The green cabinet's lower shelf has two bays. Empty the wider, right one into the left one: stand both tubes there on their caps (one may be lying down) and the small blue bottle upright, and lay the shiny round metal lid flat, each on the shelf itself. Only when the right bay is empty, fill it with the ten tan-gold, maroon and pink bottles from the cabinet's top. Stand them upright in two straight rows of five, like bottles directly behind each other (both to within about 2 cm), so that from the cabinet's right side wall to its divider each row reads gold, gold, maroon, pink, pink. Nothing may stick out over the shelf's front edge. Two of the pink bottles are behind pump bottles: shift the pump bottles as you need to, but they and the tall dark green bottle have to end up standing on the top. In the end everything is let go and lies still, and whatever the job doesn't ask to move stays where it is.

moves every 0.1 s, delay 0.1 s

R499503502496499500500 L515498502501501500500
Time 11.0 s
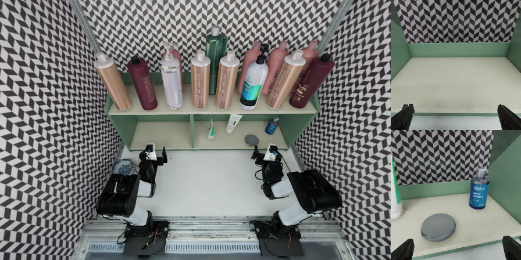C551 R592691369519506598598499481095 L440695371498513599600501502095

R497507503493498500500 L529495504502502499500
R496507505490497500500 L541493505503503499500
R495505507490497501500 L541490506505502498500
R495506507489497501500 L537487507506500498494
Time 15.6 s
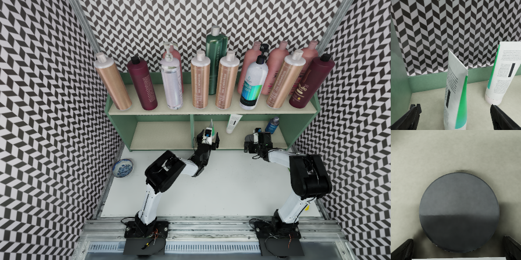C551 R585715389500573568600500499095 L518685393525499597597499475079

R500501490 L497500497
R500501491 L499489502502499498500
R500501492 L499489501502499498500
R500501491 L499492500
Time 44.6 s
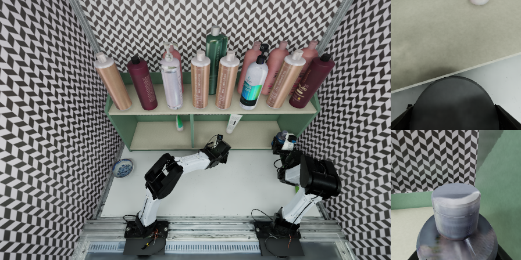C551 R617690381511504599599500489058 L526709370518572567596502472085

R466511473 L473491492503494497490
R459512483497501501490 L468493498503494497490
R459514489496503501490 L467493502502494498490
R464514491495505501490 L464494505502494498490
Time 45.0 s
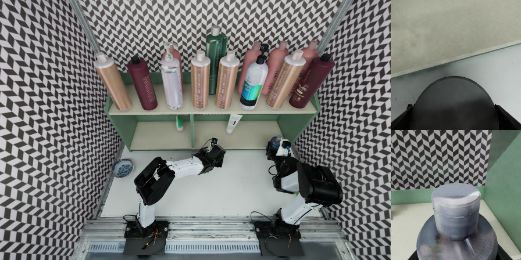C551 R602690375506504600600500494058 L517708366516572567597501475085

R468514492495507501490 L465494505502495498490
R471515493495507501490 L467495503502496498490
R471520495493507501490 L468495503502497498490
R471521496492507500490 L468495503502498499490
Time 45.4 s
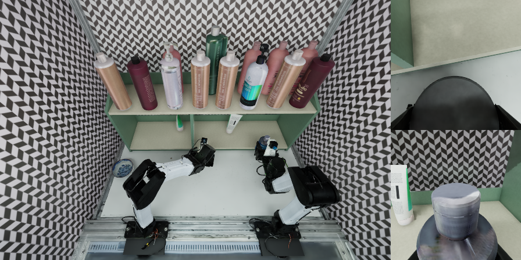C551 R589688375506502600600500494058 L506708366513572568598500481085

R471521499492507500490 L468495504501498499490
R470521500492506499490 L468495503501498499490
R470524500492506499490 L468496503
R470529499490506498490 L468497502501499500490
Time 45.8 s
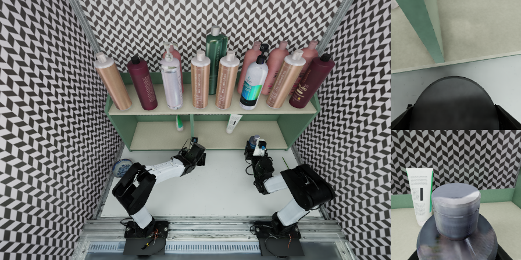C551 R575686375506501600600502494058 L494707367511572569599499485085

R469532499489506497490 L468497502501499500490
R468530499490505496490 L468497503502499500490
R468529499491505495490 L468498502502499500490
R468529498491505495490 L468498502501499500490
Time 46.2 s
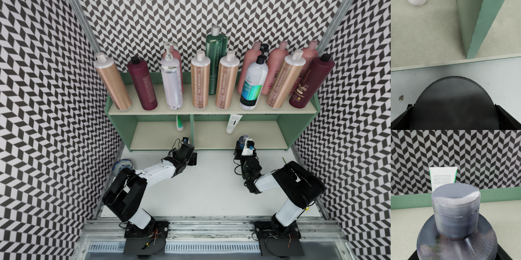C551 R559686375507501600600503493058 L480707367507572569599499490085

R467530498490505494490 L469497503501499500490
R467529499491504494490 L469496503
R466530499491504493490 L468498502501499500490
R466532499491504493490 L468498502
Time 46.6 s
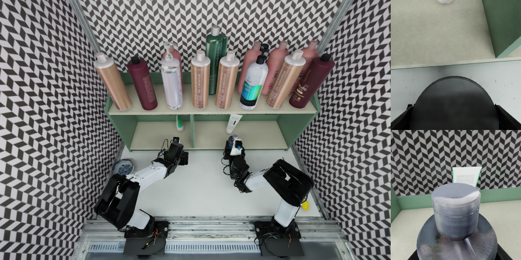C551 R544685375507501600600504493058 L468706367505572569600499494085

R466533499490504492490 L469498502501500500490
R465533499491503492490 L469498502502500500490
R465533499491503491490 L469498502502500501490
R465534499491503491490 L470498502502500501490
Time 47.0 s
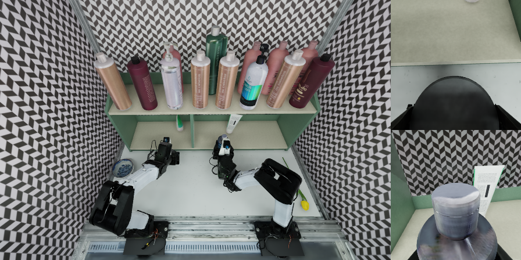C551 R530685375507501600600505493058 L456707366502572569600499498085

R463534499491503490490 L470498503501500500490
R463534499491503490490 L469497503501500500490
R463535499491502489490 L469498503
R463537499491502489490 L469499502501501501490
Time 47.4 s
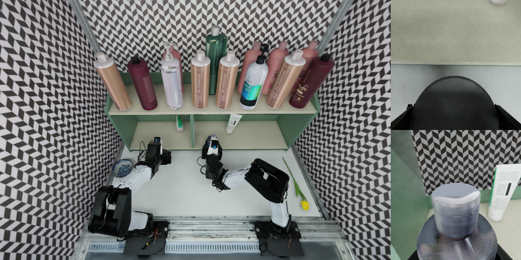C551 R515684375508502600600506492058 L444706367498572569600499504085

R463538499492502488490 L470499502501501501490
R463538500492502488490 L471499503
R462539499492502487490 L470498506501501500490
R461538499492502487490 L470499509501501500490
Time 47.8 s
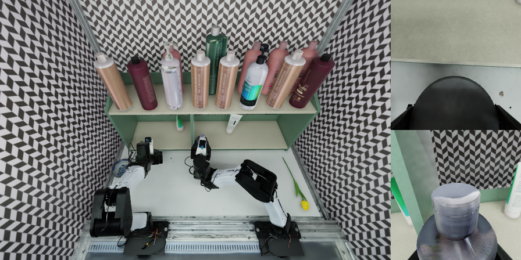C551 R501684375508502600600506492058 L432706367495572569600500507085

R461538499492502487490 L471499512501501500490
R461540499492501487490 L474499521501501501490
R461542500492501486490 L476497528
R462543500492501485490 L477496532503502501490
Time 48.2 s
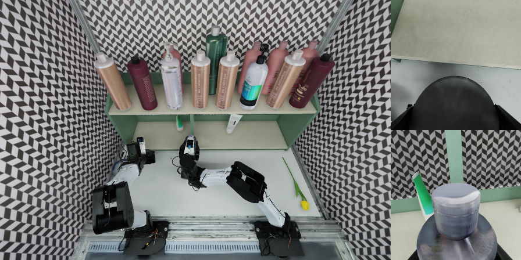C551 R487684375508503600599506492058 L422708369493574567599500510085

R463543505493501486490 L483496537503502501490
R464541510493500487490 L489496540503502501490
R476540524493500487490 L496496545502502501490
R487539536493500487490 L499497546502502501490
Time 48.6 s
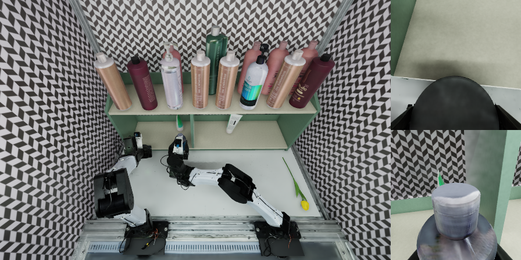C551 R473683377508502600599507492058 L417708379492573567599500511085

R494540541493500488490 L500498544
R501544547493500488490 L501502541
R504548545493500487490 L500505537501501500490
R503550537493498487490 L499506532
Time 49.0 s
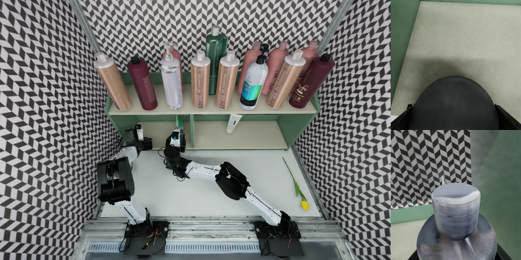C551 R473682390511502599599509489058 L416707392493572569600501509085

R499550528493497487490 L499506527
R497548523493497487490 L500505524
R495544514493497488490 L501504517
R495546508493497489490 L502509510
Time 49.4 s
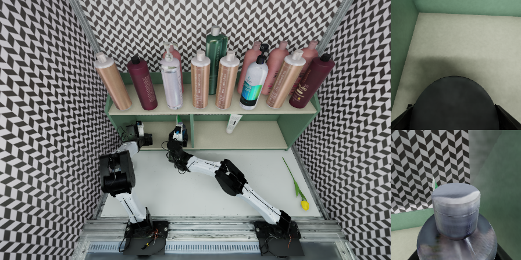C551 R475684398511502599599508488058 L415707398493571570600501509085

R496549504493497489490 L502513506500500499490
R496552503493497489490 L501516506
R496553503494498490490 L501517506
R496554503494498491490 L500519505
